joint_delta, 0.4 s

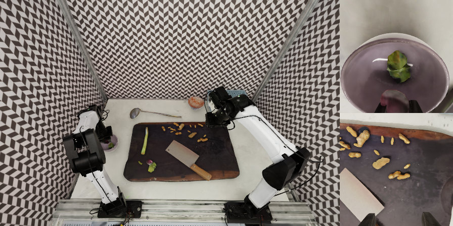R joints 27 99 105 -75 4 18, 348 -137 239, 33 10 -94, 16 -99 -5, 50. L joints 22 108 84 -66 0 1, 322 434 87, -2 0 -100, 35 -94 0, 23. Camera -101 74 865, 63 0 -77, 1 -100 1

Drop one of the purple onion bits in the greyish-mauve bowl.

R500500500500500500499 L501511502522502488523
